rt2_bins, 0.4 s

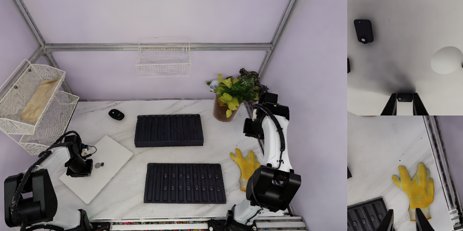R 331 -410 212, 28 -9 -96, -30 -95 0, 27. L 236 353 31, 1 0 -100, 10 -100 0, 17. Camera -121 -55 905, 63 -2 -77, -2 -100 0

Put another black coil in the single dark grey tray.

0 128 128 128 128 128 128 182 122 87 154 130 116 78 251
